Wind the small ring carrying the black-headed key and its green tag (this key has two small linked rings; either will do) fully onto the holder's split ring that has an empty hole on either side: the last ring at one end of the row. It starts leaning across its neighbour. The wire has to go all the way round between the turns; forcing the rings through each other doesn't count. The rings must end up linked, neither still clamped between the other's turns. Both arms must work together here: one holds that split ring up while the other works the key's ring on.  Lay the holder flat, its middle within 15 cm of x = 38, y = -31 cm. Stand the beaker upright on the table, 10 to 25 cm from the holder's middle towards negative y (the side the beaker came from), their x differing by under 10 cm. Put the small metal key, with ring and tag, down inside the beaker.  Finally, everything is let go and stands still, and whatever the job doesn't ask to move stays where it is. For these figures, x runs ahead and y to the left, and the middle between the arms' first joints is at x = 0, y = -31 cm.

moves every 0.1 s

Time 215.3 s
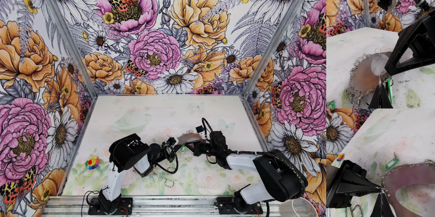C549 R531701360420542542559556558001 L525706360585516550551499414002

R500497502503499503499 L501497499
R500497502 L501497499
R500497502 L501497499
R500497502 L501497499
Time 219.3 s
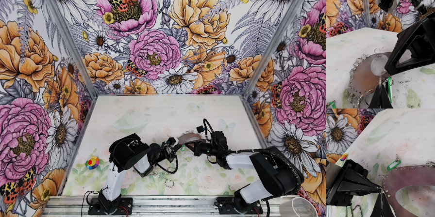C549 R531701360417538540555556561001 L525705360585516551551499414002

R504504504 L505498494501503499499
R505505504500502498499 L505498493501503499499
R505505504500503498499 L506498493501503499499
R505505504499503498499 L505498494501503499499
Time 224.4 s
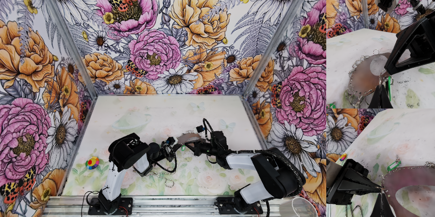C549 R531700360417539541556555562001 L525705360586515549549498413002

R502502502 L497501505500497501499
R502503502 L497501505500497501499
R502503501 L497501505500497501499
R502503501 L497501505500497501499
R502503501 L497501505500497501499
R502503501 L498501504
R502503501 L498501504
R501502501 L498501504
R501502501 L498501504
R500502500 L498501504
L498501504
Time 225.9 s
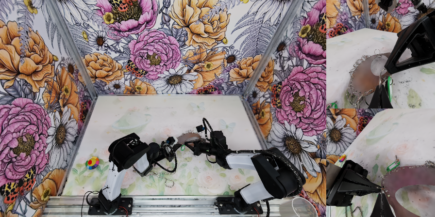C549 R531700361418539542557556560001 L525705361585515550550499414002

R498500497
R498500497
R498499496
R497499496
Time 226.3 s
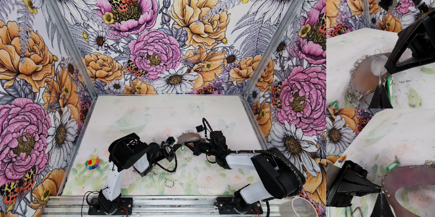C549 R531701361419540542558556559001 L524705361585516550551499414002

R497499496
R497499496
R498499496
R498499495
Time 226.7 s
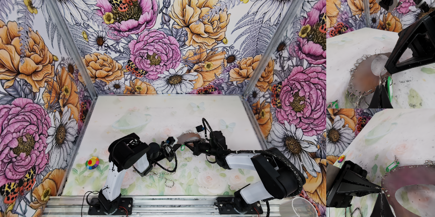C549 R531700361419540543559555559001 L524705361585516550551499414002

R498499495
R498499495
R498499495
R498500495
R498500495
R498500495
R498500496
R498500495
R498500495
R498500496
R498500496
R498500495
R498500495
R498500495
R498500495
R498500495
R498500496
R498501496
R498501496
R498501496
R498500496
R498501496
R498501496
R498501496 L500500501
R498500496 L499500501
R498501496 L499500502
R498501496 L498500502
R498501496 L498500503
R498501496 L497500503500499500499
R498501496 L497500503
R498501496 L497500503
R498500496 L497500503
R498500496 L497500503
R498501496 L498500503
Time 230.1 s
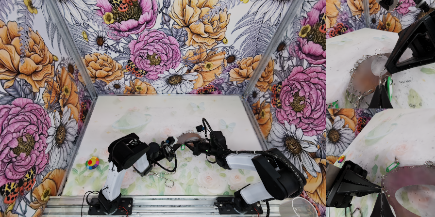C549 R531700361419540543559555559001 L524705361585516550550499414002

R499501496 L498500502
R499501496 L498500503
R499501496 L498500503
R499501497 L498500502
R499501497 L498500502
R499501497 L498500503
R499501497 L498500502
R499501497 L499500502
R499501497 L499500503
R499501497 L499500502
R499501497 L498500503
R499501498 L498500503
R500501498 L498500503
R500501498 L499500503
R499501498 L499500502
R499501497 L499500502
R499501498 L499500503
R500501498 L499500502
R500501498 L499500503
R500501498 L499500502
R499501498 L499500502
R499501497 L499500502
R499501498 L499500502501499500505
R500501498 L500500501
R500501498 L501500500
R500501498
R499501497 L502500499
R499501497 L502500498500500500500
R499501498 L503500497
R500501498 L504500497
R500501498 L504500496
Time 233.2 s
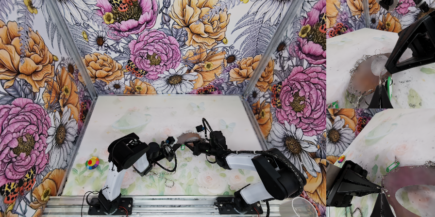C549 R530700361419540543559555559001 L524705361585516550550499414002

R500501498 L504500496
R500501498 L504500496
R499501498 L504500495
R499501498 L504500495
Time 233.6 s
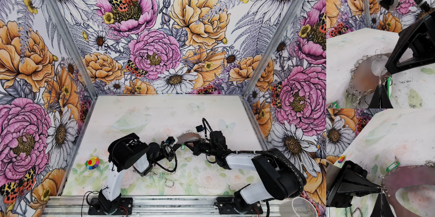C549 R530700361419540543559555559001 L524705361585516550551499414002

R499501498 L503500497
R500501498 L503500497
R500501498 L502500497
R500501498 L503500497
R499501498 L503500497
R499501498 L503500497
R499501498 L503500497
R499501498 L503500497
R499501498 L502500497
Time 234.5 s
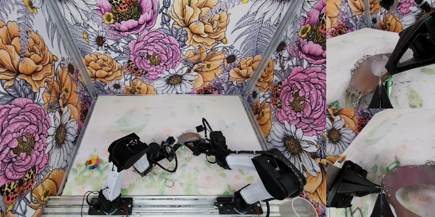C549 R531700361419540543559555559001 L525705361585516551551499414002

L502500497
L502500497
L502500497
L502500497
L502500498
L501500498
L501500498
hold
L501501498
hold
L501501498
hold
L501501498
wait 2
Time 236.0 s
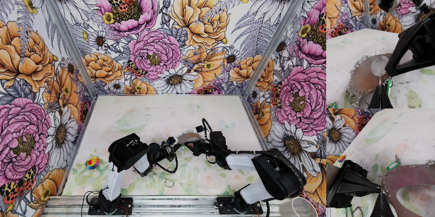C549 R530700360419540542558555559001 L525705361585515551551499414002

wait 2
R500499501500500501499
R501500501499500502499
R501500501498500503499
R501499501498500504500
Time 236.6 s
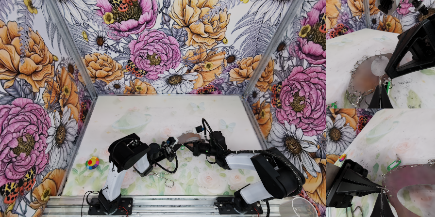C549 R530701360418540541557556560001 L525705361585515551551499414002

R501498502497500505499
R502498502497500506500
R502499501497500506499
R502499501497500506499
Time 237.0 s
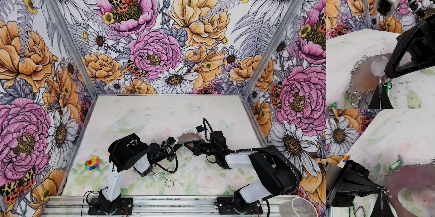C549 R530701360416537539554560559001 L525705361585515551551499414002

R502499502496501506500
R502499502496501505499
R503499502496501505500
R503499502496501505499
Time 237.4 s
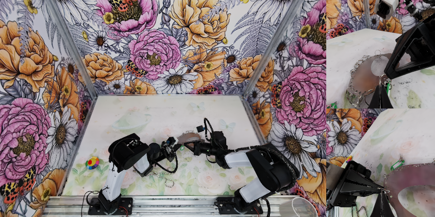C549 R530701360414535537551564558001 L525705361585515551551499414002

R503499502496501505499
R503499502496501505500
R503499502496501505499
R503499502496501505500
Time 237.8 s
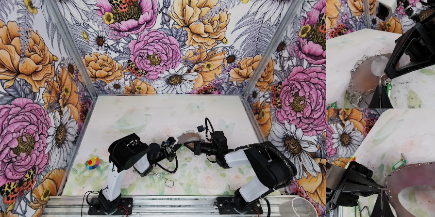C549 R530701360412532535547568556001 L525705361585515551551499414002

R503499502497501504499
R503499502498502503500
R503499502499502502499
R503500502
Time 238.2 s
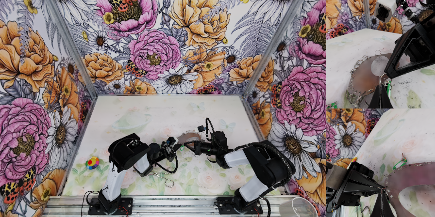C549 R530701360411531535546569556001 L525705361585515551551499414002

R503500502
R503500502
R503500502
R503500502
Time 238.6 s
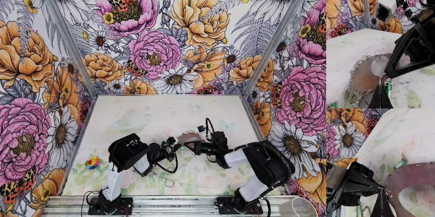C549 R530701360411530535546569556001 L525705361585515551551499414002

R503500502
R502500502
R502500502
R502501502
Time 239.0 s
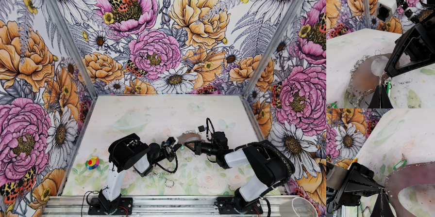C549 R530701360411530535545570555001 L525705361585515551551499414002

R501501502
R501501502
R501501502
R501501502
R501501502
R501501502
R501501502
R501501502
R501500502
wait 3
R500499501
hold
R500498501
R500498500
R500498500
R500497500
R500497500
R500496500
R500497500
R500497500
R500496500
R500496500
R500496500
R500496500
R500496500
R499497500
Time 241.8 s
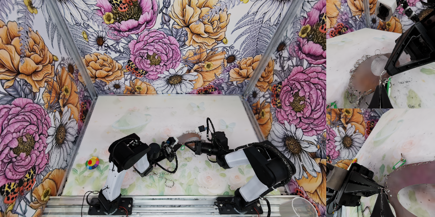C549 R531701360412530536546570554001 L525705361585516550551499414002

R499497500
R499497500
R498497500
R498497500
R498497500
R498497500
R498497500
R498497500
R499497500
R499497500
R499497501
R499498501
R499498501
R499498501
R499498501
R499498501
R499498501
R499498501
R499498501
R499498501 L500499500500501500500
R499498501 L501500500
L502500498
R500499501 L503500497
R500500502 L502499498
R501500502 L502499498
R501501502 L502500498
R502502502 L502500498
R502502502 L502499498
R503503502 L502499498
R503504503 L502500498
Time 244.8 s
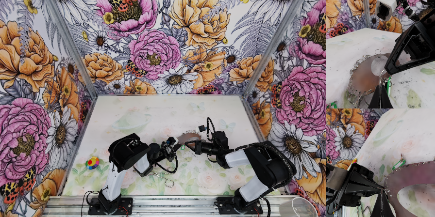C549 R531701360412530536546571554001 L525705361585516550551499414002

R503504503 L502500498
R503505503 L502499498
R503505503 L502499498
R504506503 L502499498
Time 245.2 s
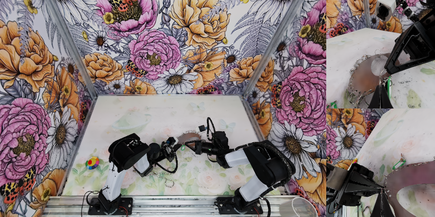C549 R531701361411530535545571554001 L525705361585516550551499414002

R504506503 L502500498
R504507503 L502499498
R505507504 L502499498
R505507504 L502499498
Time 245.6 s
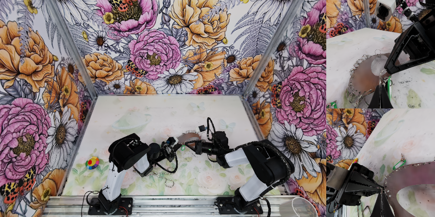C549 R531701361411529535544571555001 L525705361585516550551499414002

R505507504 L502499498
R504507503 L502499498
R504507503 L502499498
R504506503 L502499498
R504506503 L502499498
R504506503 L502499498
R504506503 L502499498
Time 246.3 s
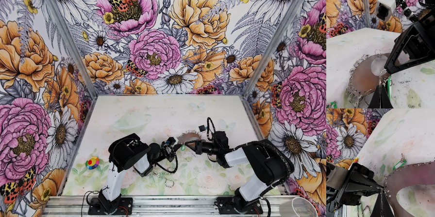C549 R531701361411529534544571555001 L525705361585516551551499414002

R504506503 L501499498
R504506503 L501499499
R504505503 L501498499
R503504503 L501497499
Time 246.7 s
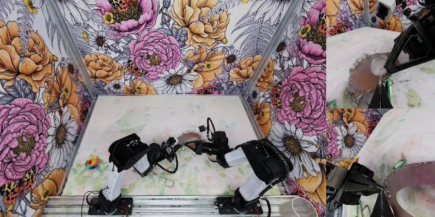C549 R531702361410529534543571556001 L525706360585517550551499414002

R503503503 L501497499
R503503503 L501497499
R503503503 L501496499
R503503503 L501497499
R503503503 L501497499
R503503503 L501497499
R503503503 L501497499
R503503503 L501497499
R503503502 L501497499
R503503502 L501497499
R503503502 L501497499
R503503502 L501497499
R503503502 L501497499
R503503502 L501497499
R503503502 L501497499
R503504502 L501497499
R503504502 L501497499
R504505502 L501497499
R504505502 L501497499
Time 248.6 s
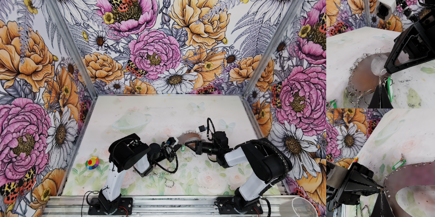C549 R531702361410528534543570556001 L525706361585517551552499414002

R504505502 L501497499
R504506502498503499499 L501497499
R505507503498503499499 L501497499
R505507503498503499499 L501497499
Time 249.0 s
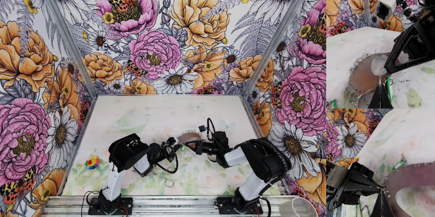C549 R531702361410528533543570557001 L525706361584517551552499414002

R505507503498503499499 L502497499
R506507503498503498499 L502497499
R506508503497503498499 L502496499
R506508503497503498499 L502497499
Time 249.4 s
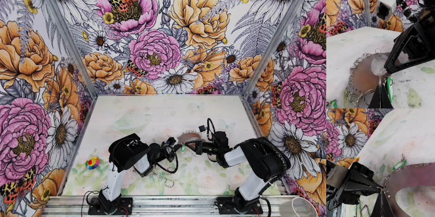C549 R531702361410527533542570558001 L525706361584517551552499414002

R506508503497503498499 L502497499
R506508503497504498499 L501497499
R505508503497504498499 L501497499
R505508503497504498499 L501497499
R505508503497504498499 L501497499
R506508503497504498499 L501497499
R506508503497504498499 L501497499
R505508503497504498499 L501497499
R505508503497504498499 L501497499
R506508503497504498499 L501497499
R506508503497504498499 L501497499
R506509503496504498499 L501497499
R506509503496504498499 L501497499
R507510503496504498499 L501497499
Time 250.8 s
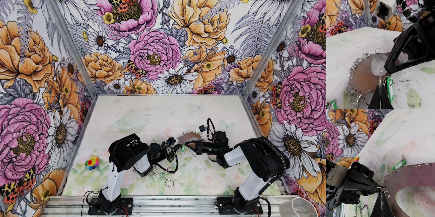C549 R531702361409527533542570558001 L525706361584517551552499414002

R507510503496504498499 L501497499
R507510504496504498499 L501497499
R507511504496504498499 L501496499
R507511504496504498499 L501496499
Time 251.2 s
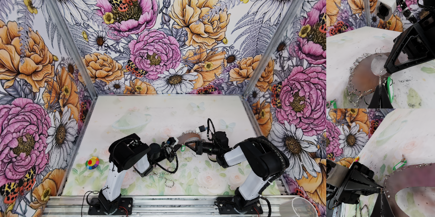C549 R531702361409526532541570559001 L525706361584517551552499414002

R508511504496505497499 L501496499
R508511504496505497499 L502496499502502498500
R508512504496505497499 L501496499502502498500
R508512504496505497499 L502496499502502498500
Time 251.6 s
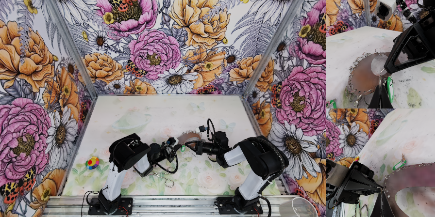C549 R531702361409526532541570559001 L525706361584518551552499414002

R508511504496505497499 L501495499
R508510504496505497499 L501494499502502498500
R508509504496505497499 L501494499502502498500
R508509504496505497500 L501494499502502498500
R508509504496505497499 L501494499502502498500
R508510504496505497499 L501494499502502498500
R508510504496505497499 L501494499502502498500
R508509504496505498499 L501494499502502498500
R508509504496505498499 L501494499502502498500
R507509504496505497499 L501494499502502498500
R506509503496505497499 L501494499502502498500
R505509503496505497499 L501494499502502498500
R505509503496505497499 L501494499502502498500
R504509502496505497499 L501494499502502498500
R503509502496505497499 L501494499502502498500
R503510501496505497499 L501494499502501498500
R502510501496505497499 L501494499502501498500
R502509501496505497499 L501494499
R502509501496505497499 L501494499
R502509501496505497499 L501494499
R502510501496505497499 L501494499
R502510501496505497499 L501494499
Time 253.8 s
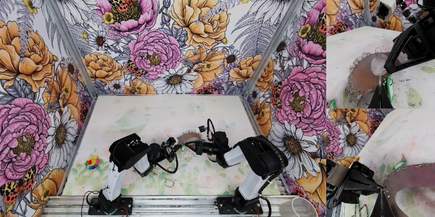C549 R531702361409526532541570559001 L525706361584517551552499414002

R502510501496505497499 L501495499
R503511501495505497499 L502495499
R503511501495505497500 L502496499
R503511500495505497499 L502496498
R503512500495505497499 L502496498501502499508
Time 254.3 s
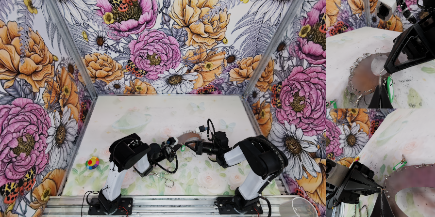C549 R531702361409525532540569560001 L525706361584517551552499414002

R503512500495505497499 L502496498
R503512500495505497500 L502496498
R503512500494505497500 L502496498
R502512500494505497499 L501497498
R502512500494505497499 L501497498
R503512501494505497499 L501497498
R503512501494505497499 L502497498
R503512500494505497499 L502497498
R503512500494505497500 L502497498
R503512500494505497499 L502497498
R503512500494505497500 L502497498
R503512501494505497500 L502497498
R503512500494505497499 L502497498
R503512500494505497500 L502497498
R503512500494505497499 L502497498
R503512500494505497499 L502497499
R503512500494505497499 L502497499
R503512501494505497500 L502497498
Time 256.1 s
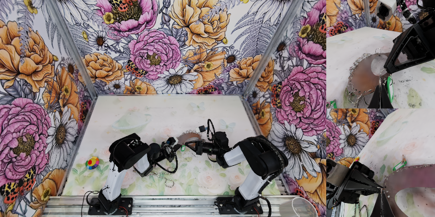C549 R531702361409525532540569560001 L525706361585517550551499414002

R503513501494505497506 L502497499501501499506
R504513501494505497500 L502497498
R505514502494505497500 L502497499
R506515502494505497500 L502497499
R506515502494505497500 L502497499
R507516503494505497500 L502497498
R508517503494505497500 L502496498
